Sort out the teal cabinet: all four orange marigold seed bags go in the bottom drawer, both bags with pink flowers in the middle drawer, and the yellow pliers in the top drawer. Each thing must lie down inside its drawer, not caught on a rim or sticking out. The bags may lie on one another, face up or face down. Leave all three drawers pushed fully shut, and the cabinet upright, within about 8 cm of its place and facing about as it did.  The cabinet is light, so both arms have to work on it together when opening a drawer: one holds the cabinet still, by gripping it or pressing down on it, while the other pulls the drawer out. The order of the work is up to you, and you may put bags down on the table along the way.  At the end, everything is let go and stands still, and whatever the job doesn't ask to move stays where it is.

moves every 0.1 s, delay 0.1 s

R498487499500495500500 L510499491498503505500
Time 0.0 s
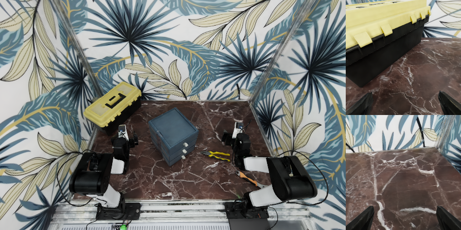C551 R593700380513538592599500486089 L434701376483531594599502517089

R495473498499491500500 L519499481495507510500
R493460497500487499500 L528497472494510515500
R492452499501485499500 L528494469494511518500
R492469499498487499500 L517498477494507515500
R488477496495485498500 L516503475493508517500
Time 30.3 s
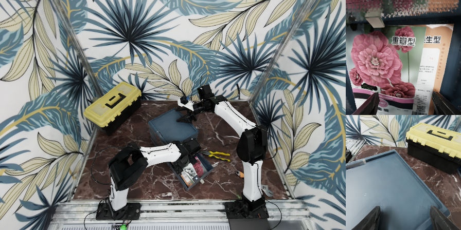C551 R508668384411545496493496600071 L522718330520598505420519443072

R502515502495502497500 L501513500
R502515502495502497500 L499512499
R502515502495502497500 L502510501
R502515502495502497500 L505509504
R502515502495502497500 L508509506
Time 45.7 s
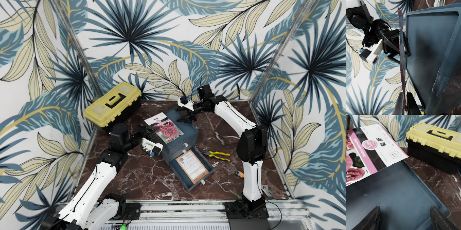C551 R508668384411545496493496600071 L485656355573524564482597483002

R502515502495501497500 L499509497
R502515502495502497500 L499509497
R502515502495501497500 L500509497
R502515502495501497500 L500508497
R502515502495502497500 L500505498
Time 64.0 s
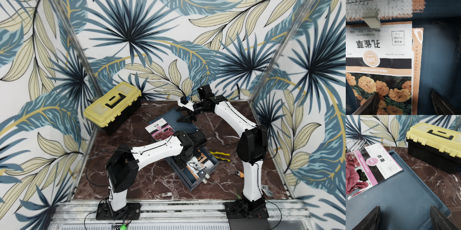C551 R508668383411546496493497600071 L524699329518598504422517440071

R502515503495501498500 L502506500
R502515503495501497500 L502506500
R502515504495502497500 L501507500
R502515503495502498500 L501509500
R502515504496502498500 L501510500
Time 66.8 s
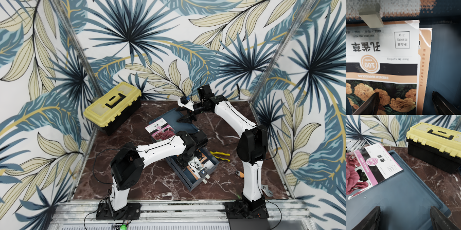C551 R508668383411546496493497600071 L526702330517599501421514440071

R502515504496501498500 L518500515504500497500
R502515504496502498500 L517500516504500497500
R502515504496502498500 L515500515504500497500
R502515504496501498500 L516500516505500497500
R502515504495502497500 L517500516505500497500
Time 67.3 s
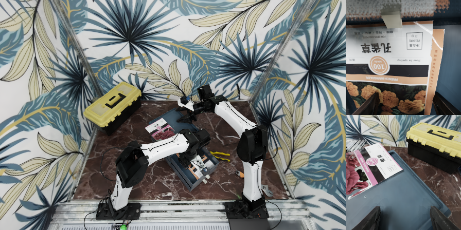C551 R508668383411546496493497600071 L529702332517599500421513440071

R502515504495502498500 L517500516505500497500
R502515504495502498500 L514500515505500497500
R502515504495501498500 L512500513505500497500
R502515504495501497500 L510500512505500497500
R502515504495502497500 L510500512505500497500
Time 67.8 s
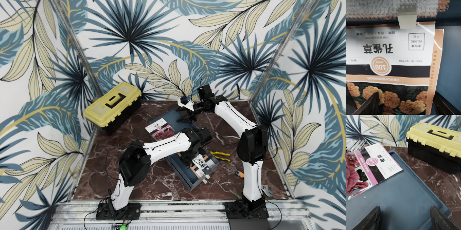C551 R508668383411546496493497600071 L530702333517599499421513440071

R501515503496501498500 L510500512505500497500
R502515504496502498500 L510500512505500497500
R502516504496502498500 L510500511505500497500
R502516504496502498500 L509500511505500497500
R502515504496501498500 L509500511505500497500
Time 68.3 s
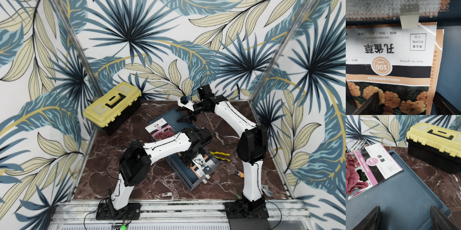C551 R508668383411546496493497600071 L531702333517599500421513440071

R502515504495502497500 L509500511505500497500
R502515504495502497500 L509500511505500497500
R502515504495502497500 L509500511505500497500
R502515504495502498500 L509500511505500497500
R502515504495502498500 L509500511505500497500
R502515504495501497500 L509500511505500497500
R502515504495501497500 L509500511505500497500
R502515504495502498500 L509499511505500497500
R502515504496502498500 L508498510505500497500
R501515504496501498500 L508498510505500497500
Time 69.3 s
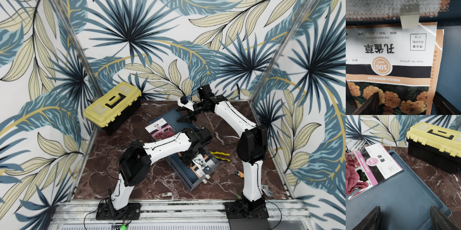C551 R508668383411546495493497600071 L531702333517599500421513440071

R502515504496502498500 L508498510505500497500
R502515504496502498500 L508498510505500497500
R502516504496502498500 L508498510505500497500
R502515504496502498500 L508499510505500497500
R502515504496501498500 L508498510505500497500
R502515504495501497500 L508498510505500497500
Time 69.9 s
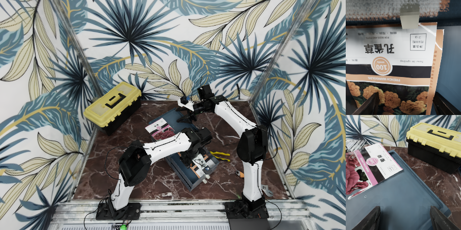C551 R508668383411545496493497600071 L531702333517599500421513440071

R502515504495502497500 L508498510505500497500
R502515504496502498500 L508498510505500497500
R502515504496502498500 L508498510505500497500
R502515504496502498500 L508498510505500497500
R502515504495502497500 L508498511505500497500
R502515504495502497500 L508498510505500497500
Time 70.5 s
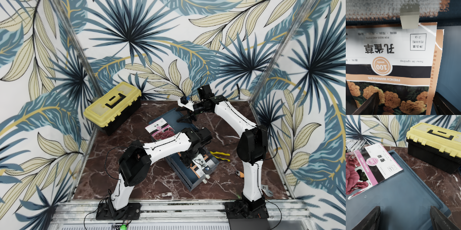C551 R508668383411546496493497600071 L531702333517599500421513440071

R502515504495502498500 L508498510505500497500
R502515504496502497500 L508498510505500497500
R502515504496501497500 L508497510505500496500
R502515504496501498500 L508496510506500496500
R502515504495502498500 L508496510507500495500
R502515504495502497500 L507495510507500494500
R502515504496502497500 L507494510508500493500
R502515504496502497500 L507493509508500493500
R502515504495502498500 L507493509508500493500
R502515504495502497500 L507492509508500493500
R502515504496502497500 L507491509509500492500
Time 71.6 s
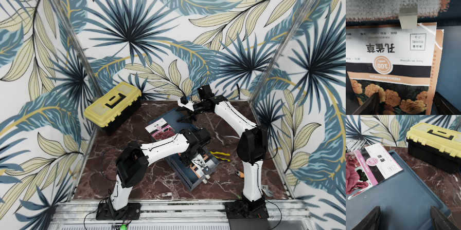C551 R508668383411546496493497600071 L531702333521598502422518440071

R502515504496502498500 L506491509511500491500
R502515504495502498500 L506490509511500489500
R502515504496502497500 L506490509512500489500
R502515504495502497500 L506490509512500490500
R502515504495502497500 L506489508512500490500
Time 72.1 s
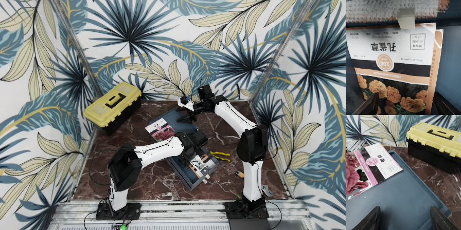C551 R508668383411545496493497600071 L531701333529595508424528441071

R502515504495502497500 L506489508512500490500
R502515504495502497500 L505489507512500490500
R502515504495502497500 L505489507512499490500
R502515504495502497500 L504489507512499491500
R502515504496502497500 L503488507511499491500
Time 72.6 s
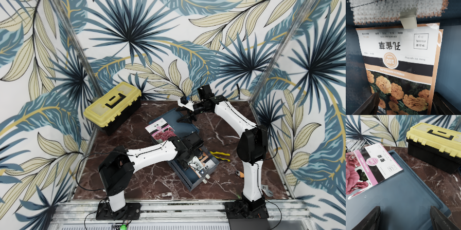C551 R508668383411545496493497600071 L531700334540590515428541444071

R502515504496501498500 L502488506511499491500
R502515504495502497500 L501488505511499492500
R502515504495502497500 L500488504511499492500
R502515504495502497500 L500487505511499492500
R501515504496501497500 L500486505512499491500
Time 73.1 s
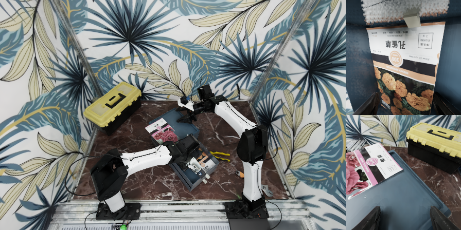C551 R508668383411545496493497600071 L531699334549585522433552447071

R502515504495502497500 L500484505513498490493
R502515504495502498500 L501482505515497490493
R502515504496502498500 L501480505516496489492
R502515504496502497500 L503477506517496488495
R502515504495502497500 L502474507516496487491
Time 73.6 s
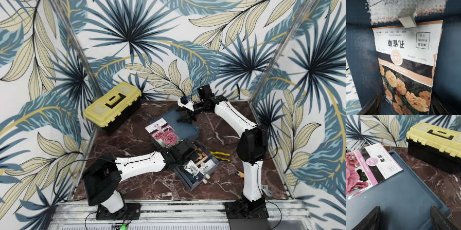C551 R508668383411545496493497600071 L530698334556576532439564453062

R502515504495502497500 L502471506516496486493
R502515504496502498500 L501470504515496486487
R502515504495502497500 L501471503515496486490
R502515504495502497500 L502474503513497487479
R502515504495502497500 L502478503512497488483
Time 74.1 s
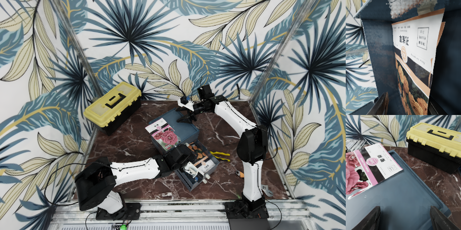C551 R508668383411545496493497600071 L531694335565561545452579462042

R502515504495502497500 L500484502508497494478
R502515504496502497500 L498490499504497499486
R502515504495502497500 L496495498501497503493
R502515504495502497500 L496495498501497503500
R502515504495502497500 L496495498501497503500
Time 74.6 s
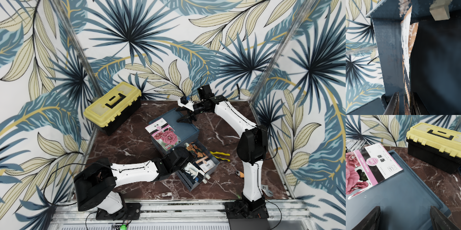C551 R508668383411545496493497600071 L532693336568555549456583466017

R502515504495502497500 L496495498500498502500
R501515504495501497500 L497494497
R502515504495502497500 L497495497
R502515504496502498500 L496495497
R502515504496502498500 L497494498
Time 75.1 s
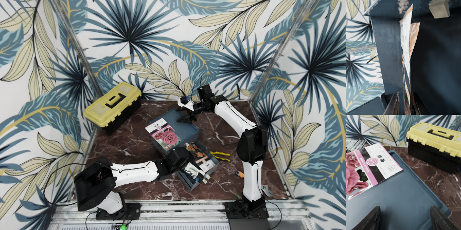C551 R508668383411546495493497600071 L532693336566556550455583466017

R502515504496502498500 L497494498
R502515504496502498500 L498494498
R502515504496502497500 L500495500
R502515504495502497500 L502495501
R502515504495502497500 L503495502
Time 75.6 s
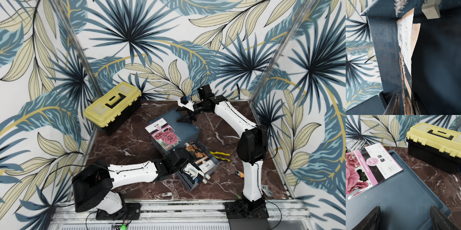C551 R508668383411545496493497600071 L530693335564558550454581465017

R502515504495502497500 L502495502
R502515504495502497500 L502495502
R502515504495502497500 L502495502
R502515504496502497500 L502495502
R502515504496502497500 L502495502
R502515504495502497500 L502495502
R502515504495502497500 L502495502501499498484
R502515504495502497500 L502495502501499498484
R502515504496502497500 L502495502501500498494
R501515504496501497500 L503496501501500499495
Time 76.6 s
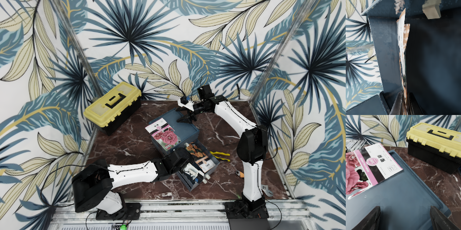C551 R508668383411545496493497600071 L530692335565558550454581465006

R502515504495502497500 L503497501
R502515504495502497500 L502497501
R502515504496502497500 L499495500499500497497
R502515504496502497500 L495494498496500496497
R502515504496502497500 L493492495493498493497
R502515504496502497500 L492491491491496491497
R502515504495502497500 L491494489491493491497
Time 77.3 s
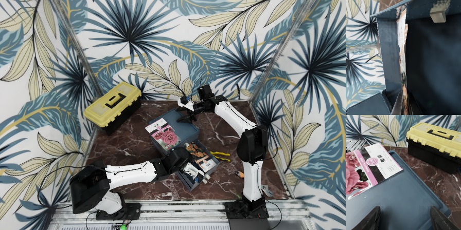C551 R508668383411545496493497600071 L530690334567556549458582462004

R502515504495502497500 L491494489492492490497
R502515504495502497500 L491495490493491489497
R502515504496502497500 L491495492495490489498
R502515504496502497500 L491496494495490488498
R502515504495502497500 L492496494495490488498
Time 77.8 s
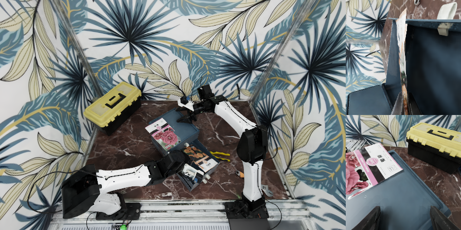C551 R508668383411545496493497600071 L528687330570552550473583451003

R502515504496502497500 L491496495495490488498
R502515504496502498500 L492497494495490488498
R502515504496502497500 L491495493496491488498
R502515504495502497500 L490493491498492487498
R502515504495502497500 L489484489502494488498
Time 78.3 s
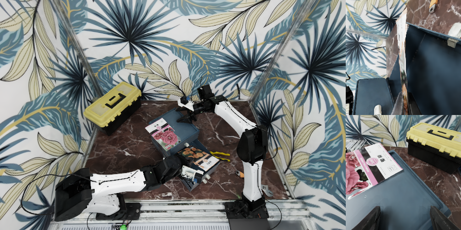C551 R508668383411545496493497600071 L527683327572542555493584446003

R502515504496502497500 L489476487505496489498
R502515504496502497500 L491471485508499494498
R502515504495502497500 L491471485510502498498
R503500500499502499500 L492477486511504505498
R504486497502502500500 L492482487513505510498
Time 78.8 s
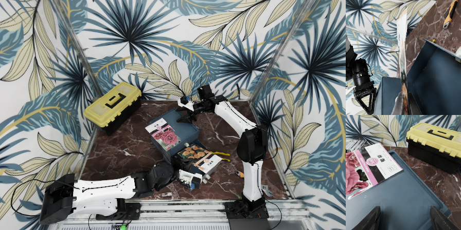C551 R508668383411545496493497600071 L525669321578525558506588453003

R508471491503503501495 L491475488514504515498
R510457487505505501495 L487467489515502517498
R511456485502508501486 L477468496515500517498
R511456485501510502489 L467478503514499518498
R508456488502509504494 L463493507511498519498
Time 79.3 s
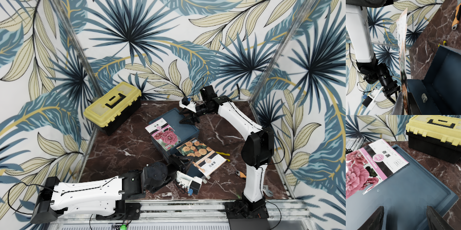C551 R513667378415553498501505600059 L521650316580519557500595468003

R507456489503510506490 L461506512508498519498
R506457490503511507490 L459511516506499516498
R504458493504511507494 L463516515505500514498
R504457493504513507490 L465517512503503512498
R505458492503515507491 L469522509501505512498
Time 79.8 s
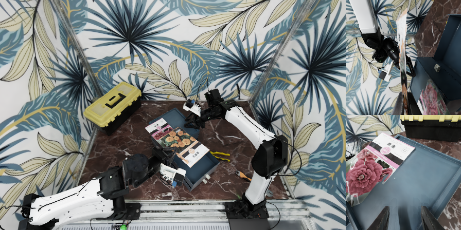C551 R519667370420560503519521596044 L504644323573519565494597478003

R507458488502517508487 L470526509500506512498
R508458488501519508492 L474529507499507512498
R506458490502519509489 L478530504498508511498
R505458491502519509493 L480528502497509510498
R504459492503519509490 L482526501497510509498
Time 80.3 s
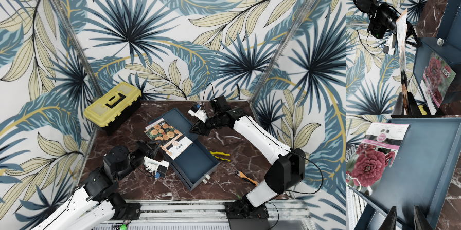C551 R526668359428568511545534583025 L489643330569519569490598483003

R505460490502519509494 L483525501497510508498
R505466487500520509492 L484523501497510507498
R505469486499520509495 L484522500497510506498
R504466488501520510494 L484521501497510505498
R503463490502520512500 L484521502496510504498
